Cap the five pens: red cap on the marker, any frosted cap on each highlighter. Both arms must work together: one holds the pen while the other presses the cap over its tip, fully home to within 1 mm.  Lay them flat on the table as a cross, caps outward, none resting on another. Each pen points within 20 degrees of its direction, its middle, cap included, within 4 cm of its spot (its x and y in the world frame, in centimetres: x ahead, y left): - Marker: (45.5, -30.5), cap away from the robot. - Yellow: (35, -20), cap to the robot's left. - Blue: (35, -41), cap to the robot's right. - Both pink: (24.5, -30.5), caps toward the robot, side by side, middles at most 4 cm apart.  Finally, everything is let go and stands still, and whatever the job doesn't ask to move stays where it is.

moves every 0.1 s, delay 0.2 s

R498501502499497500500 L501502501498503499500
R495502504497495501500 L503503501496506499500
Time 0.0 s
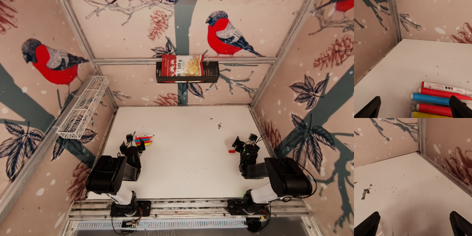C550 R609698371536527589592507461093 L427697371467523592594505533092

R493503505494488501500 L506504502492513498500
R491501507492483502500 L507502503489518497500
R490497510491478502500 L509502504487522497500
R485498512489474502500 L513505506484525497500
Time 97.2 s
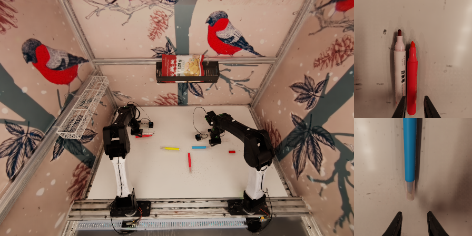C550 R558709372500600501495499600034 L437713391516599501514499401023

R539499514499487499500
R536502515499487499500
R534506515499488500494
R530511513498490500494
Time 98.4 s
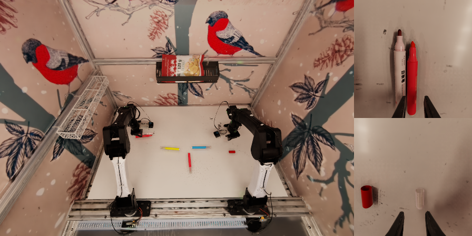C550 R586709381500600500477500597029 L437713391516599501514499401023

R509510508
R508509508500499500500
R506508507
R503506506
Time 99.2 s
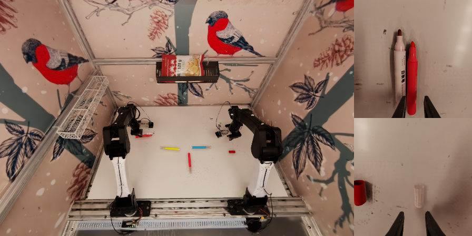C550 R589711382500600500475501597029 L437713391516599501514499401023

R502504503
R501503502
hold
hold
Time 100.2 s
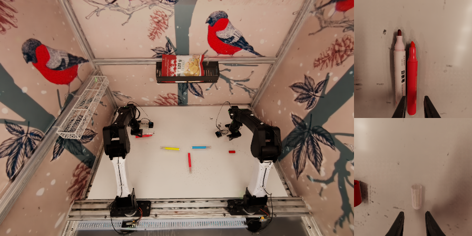C550 R589713383501600500476500597029 L437713391516599501513499401023

R498516497 L500515498
R498519495 L500515499
R498519493 L500515499
R498518494 L500514499
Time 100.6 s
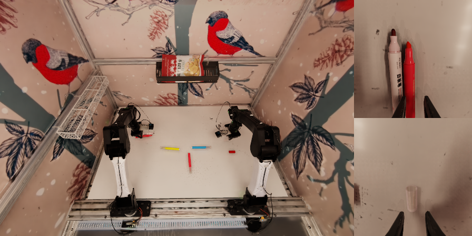C550 R589715385500600502474499597029 L437715390516599501511499401023

R498515494 L500514497
R498514494 L500513498
R498514493 L500513499
R498515493 L500514498
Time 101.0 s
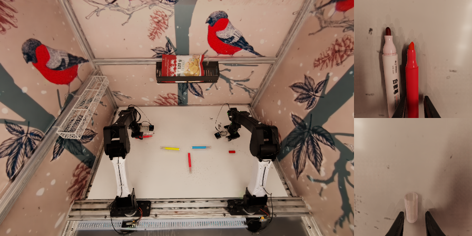C550 R589718385500600502474499596029 L437718389516599501511499401023

R498513492 L500511499
R498510492 L500511498
R498509492498499500472 L500511498498500499477
R498510492498499500472 L500511498498500499477
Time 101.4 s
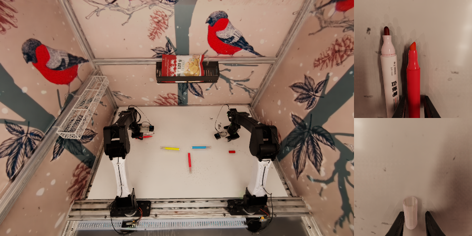C550 R589720385501600502474498596029 L437719389516599502511500401023

R498509493498499500487 L500511497498500499487
R498509493498499500487 L500511497498500499487
R498509493498499500487 L500511497498500499487
R498509494 L500511497
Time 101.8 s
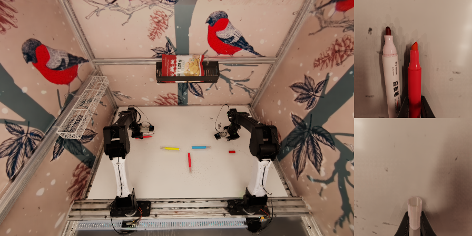C550 R589720385501600501473499596014 L437719390516599503511501401014

R498509494 L500511497
R498509494 L500511497
R498509494 L500511497
R498509494 L500511497
R498509494 L500511497
R499509494 L500511497
R499509493 L500510497
R499509493 L500511497
R499509493 L500511497
R499509493 L500511497
R499509493 L500510497
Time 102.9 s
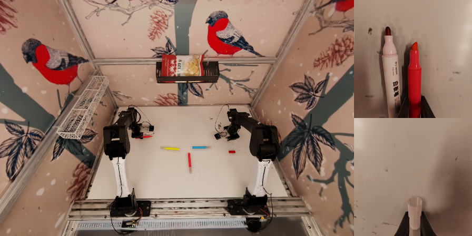C550 R589720385501600502473498596014 L437719390516599503511501401014

R499509493 L500511497
R500495497 L500496499
R500481501 L500481501
R499470502 L507464500
R498461502 L514449499
R494464498501500501490 L528459492497498499490
R490470493503499502490 L539469485497496499490
R486471493505499503490 L547477482498494500490
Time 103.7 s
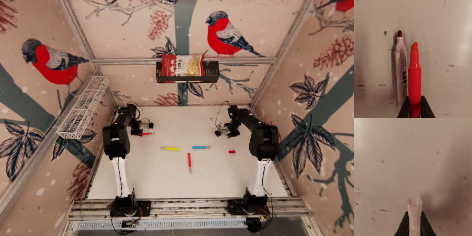C550 R589714388501600502473498596014 L437712391516599503511501401014

R486470496507499503490 L536482485499494500490
R480472500511498504490 L533484488500491500490
R476478502514498506490 L534486491501488500490
R472481502516498507490 L539486490501486500490
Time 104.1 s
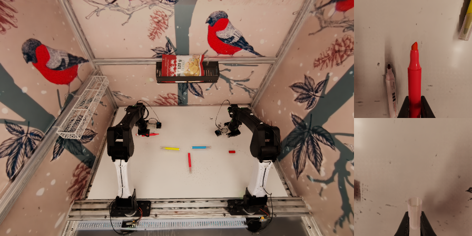C550 R587710386500600504472496596014 L451707386517599500511498401014

R476480506515499507490 L532486495502489500490
R475478511517499507490 L534485496503488500490
R475478512519499508490 L534486495503486500490
R471479510520499509490 L538486492503485501490
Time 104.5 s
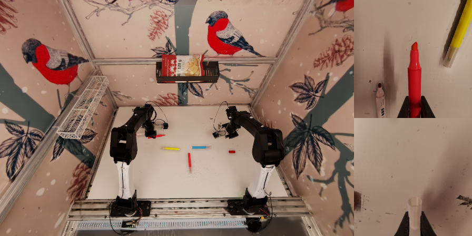C550 R582710385497599513469487594014 L463707382517599499518496402014

R475479510518499508490 L532485495503487501490
R474477514519499509490 L533485496503487500490
R473476515520499509490 L534486496503485500490
R470477513521499510490 L538485495503484500490
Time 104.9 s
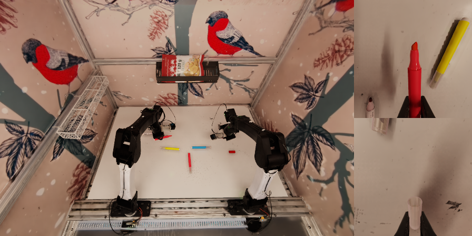C550 R576710385492597524467475591014 L474706379516599500526496404014

R474476513518499509490 L531485496504487500490
R473474515520499510490 L533484496504488500490
R472473516521499511490 L534483497505488500490
R469474514523498511490 L539482497505488500490
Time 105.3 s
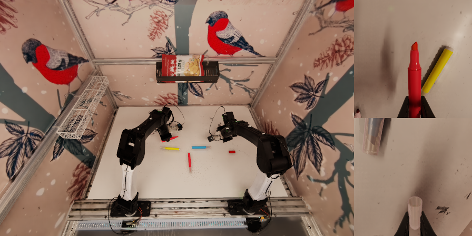C550 R571710385487593535466462586014 L485706376515599501535495407014

R462471516526497513490 L545481500505489499490
R458468519530497515490 L547481504505490499490
R455465521532496517490 L536487508503491500490
R453461523534496518490 L524498508500493501490
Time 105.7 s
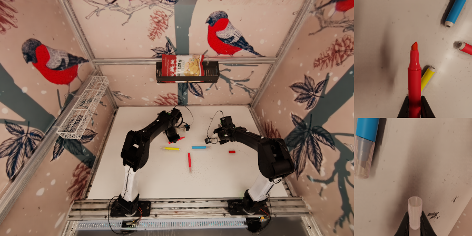C550 R564711385481586547466449579014 L498702373515599504542498409014

R453457525536496519490 L510504505498494502490
R452454525537496520490 L503503503499495503490
R453454524536496521490 L501500503500496502490
R456457523533497520490 L502498504501497501490
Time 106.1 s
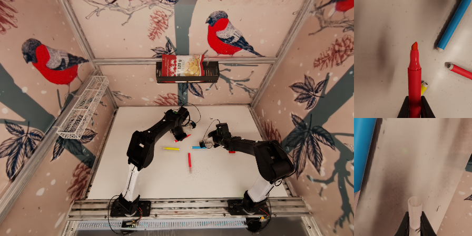C550 R553711386470571563468430564014 L506701374516599506545498411014

R466461520526498517490 L503498504
R471461516522499514490 L503497504
R475460514518500512490 L502498504
R476465510515501511490 L501500502
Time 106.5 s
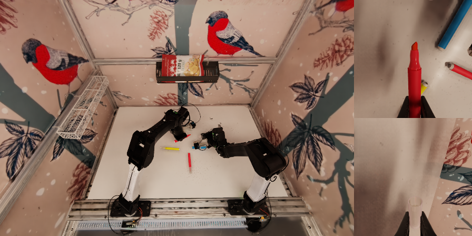C550 R542709389459553575473415546014 L506701375515599506547499412014

R479471507512501509490
R483474507510502509490
R486474507509502508490
R486474506508502508490
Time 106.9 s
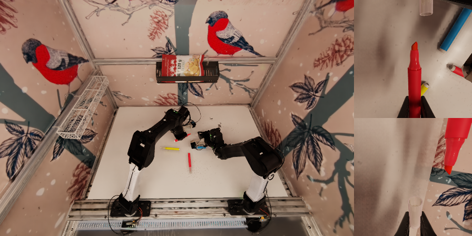C550 R536706390456545578476411538014 L506701375514599507548499412014

R485475505508501507490
R485475504508501507490
R488475506508501507490
R491475507507502508490
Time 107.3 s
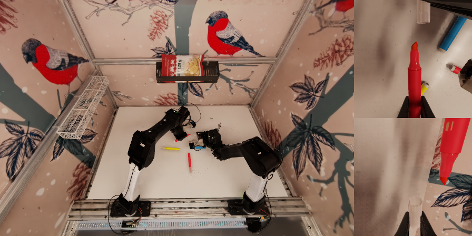C550 R534706389456544579477410537014 L506701375514599507548499412014

R493475508507502508490
R493475508507502508490
R492475507507501507490
R492475507507501507490
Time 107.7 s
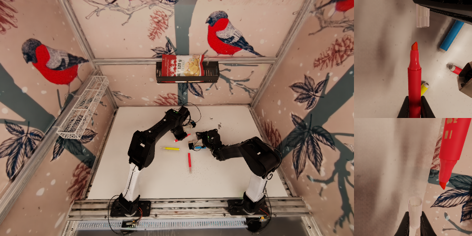C550 R533705389457543579477410537014 L506701375514599507548499412014

R493477507507501507490
R494480506506501505490
R496484506504500504490
R498489504503500502490
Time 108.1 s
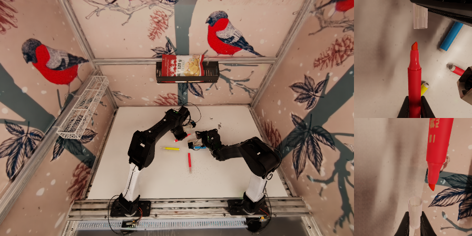C550 R532703389456539580480408534014 L506701375514599507548499412014

R499492502
R500496500
R500497500
R500498500
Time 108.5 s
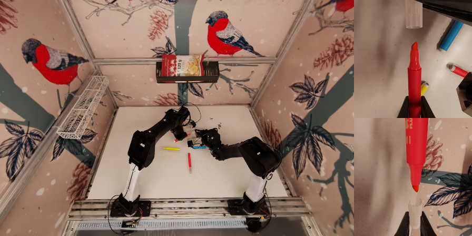C550 R531700391455536582483407532014 L506701375514599507548499412014

R500498500
R500498500
R500498500
R500498500
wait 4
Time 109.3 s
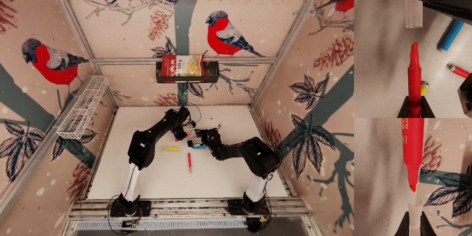C550 R531699391455535582483406531014 L506701375514599507548499412014

R497501498499500501490
R495501497499500502490
R495501497
R494501497
R494501497
R496501498
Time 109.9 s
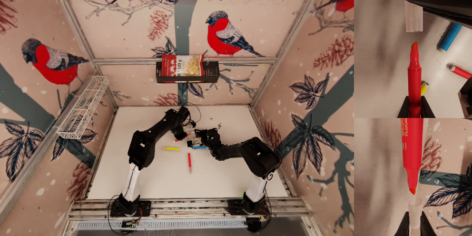C550 R530699390454535582484406531014 L506701375514599507548499412014

R498501499
R498501500
hold
hold
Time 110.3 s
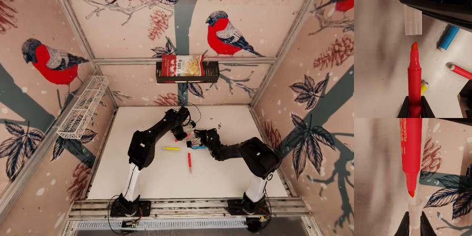C550 R529699390454535581484406531014 L506701375514599506548499412014

R499502499
R499502499
R499502499
R499502499
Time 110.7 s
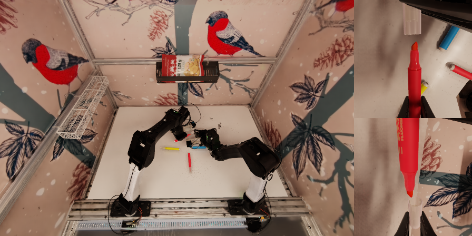C550 R529699390455535582485406532014 L506701375514599506548499412014

R499502499
R499502499
R499502499
R499502499
R499503499
R499503499
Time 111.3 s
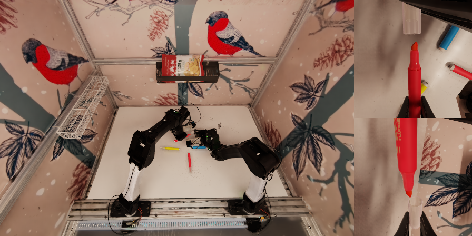C550 R529699390455535582485406532014 L505701375514599506548499412014

R499504499
R499504498
R499504498
R500505498
R500505498499500501490
R500505498
R501505498
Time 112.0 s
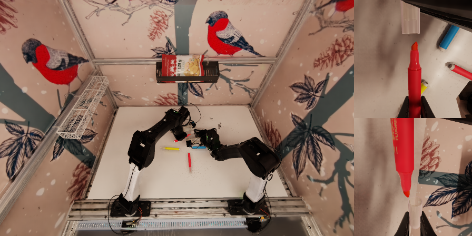C550 R529699390455534582486406531014 L505701375513599506548499412014

R499504497
R498503496
R498503496
R498501497
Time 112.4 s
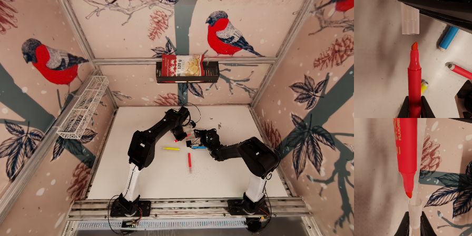C550 R529700390455534582486406532014 L505701375513599506548499412014

hold
R503499501
R504499502
R505499502
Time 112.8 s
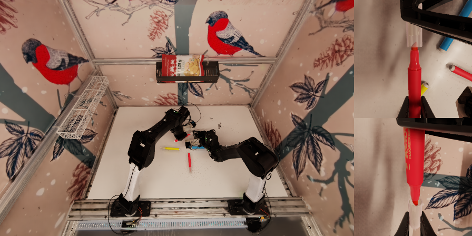C550 R527700388453535581486406532014 L506701375514599507548499412014

R505499502
R504499502
R504499502
R503499502
R503499501
R502499501
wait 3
R501499500
R500498499
hold
hold
R498498498
R496498497
R492498496
R488498494
R483498491
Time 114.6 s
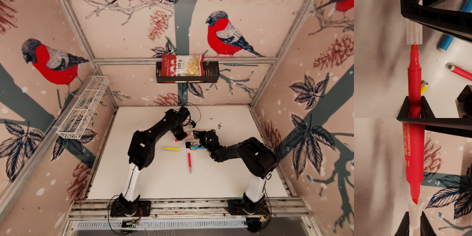C550 R528700388454535582486406532014 L506701375514599507548499412014

R482497491
R486498494
R488497496500499501490 L503500502
R487497496500496501490 L506500504501500498490
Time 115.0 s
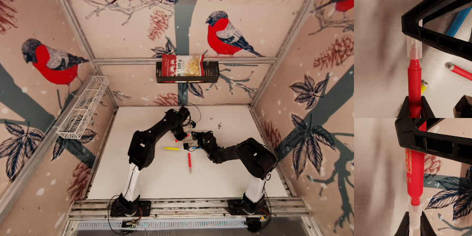C550 R525700386455535582486406532014 L506701375514599506548499412014

R486497495500495501490 L507500505502500498490
R484498494500494501490 L509501506502500497490
R484498494500494501490 L509501506502500497490
R483498493500493501490 L511501507503500496490
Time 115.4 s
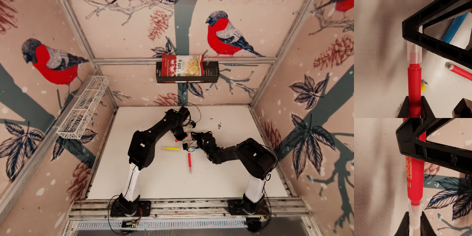C550 R524700386455534582486406531014 L506700374514599506548499412014

R481498493500492501490 L512501508503500495490
R481498493500493501490 L512501508503501495490
R481498493500493501490 L512501508503501496490
R482498493500493501490 L511501508503501496490
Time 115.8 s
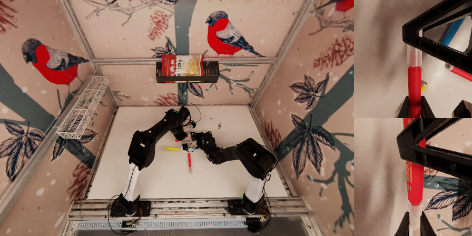C550 R523700385455534582486406531014 L506700374514599506549498413014

R482498493500493501490 L511501508503501496490
R482498493500493501490 L512501508503501496490
R483498494500493501490 L512501509503501495490
R483497494500493501490 L511501509503501495490
R484496494500493501490 L511500509504501495490
R485495494501494501490 L511499508504501495490
R486495494501494501490 L512498508504501495490
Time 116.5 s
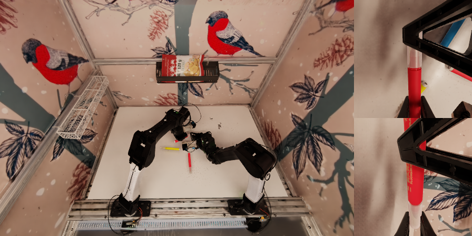C550 R523701385454535582485406532014 L506701374513599505549498413014

R487495494501494501490 L511499507503501496490
R488495495501494501490 L511499507503501496490
R488495494501494502490 L511498507503501496490
R488494495501494502490 L511497507503501496490
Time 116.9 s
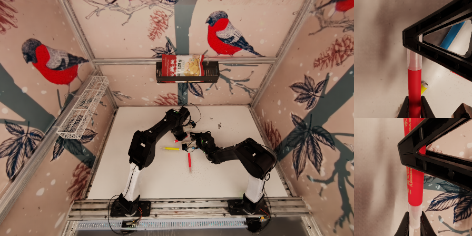C550 R522701385454536581485407533014 L506701375513599506549498413014

R488494495502494502490 L511497507504501496490
R487494495502494502490 L511497507504501496490
R488494495502494502490 L511497507504501496490
R488493495502494502490 L511497507504501496490
R488494494502494502490 L511497507504501496490
R488494494502494502490 L511497507504501496490
R492494497502496502490 L507497505503501497490
R497494500502498502490 L504497503502501498490
R502494502502500502490 L501497501502501499490
R506494505502502502490 L498497500501501500490
R506494504 L498496500501501500514
R506494504 L499497500501501500514
R506494504 L499497500501501500512
R518498511501507500490 L490499492498500504500
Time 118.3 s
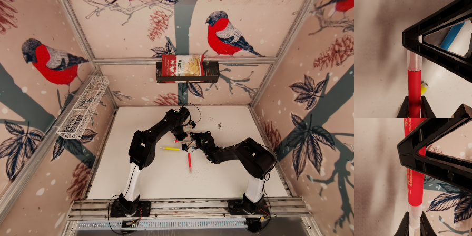C550 R520701384452536580485407532014 L507701376515599507549499413020

R528501516501511498490 L484500489496499507500
R526502514500511498490 L482501488495499507500
R524502512500510498490 L480491486494499508500
R519502509500509498490 L479482485494499507500
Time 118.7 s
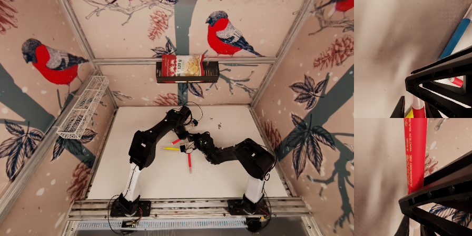C550 R517699383446534578485406531014 L510700378520597511547500412026

R511503496500506498490 L472474488495500506500
R504504483500504499490 L463473490495501506500
R501504479498504499490 L451484494495502506500
R497500480498505500490 L446491498496503505500
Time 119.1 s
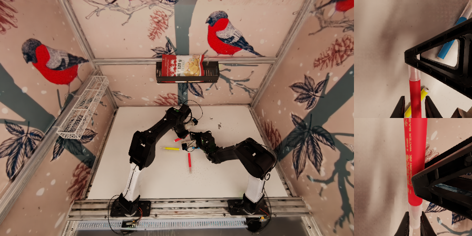C550 R522700385453534581486406531014 L508697378518598510547500412026

R495496484498506501490 L445497498497504504500
R499499488498505500490 L459499492496505503500
R502505487494509498490 L463502493496507502500
R503509485491512496490 L463502496497509501500
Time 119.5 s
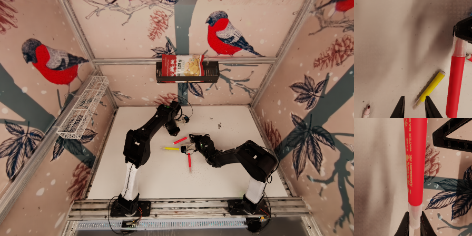C550 R521699380456534583487406532014 L494696382515598509547501412026

R502508483490514496490 L458505496497510501500
R502505487492512497490 L465502494496508500500
R503503491492513497490 L465502495497509500500
R503502491491515498490 L466503495497511499500
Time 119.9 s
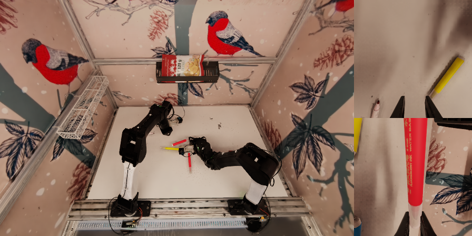C550 R520701376464540584488409539014 L483700385514599508541501409026

R501501488490516498490 L461507496496513500500
R502501489492513498490 L468506492495511500500
R505503488492514497490 L467509493494511500500
R507505487491515496490 L467514493493512500500
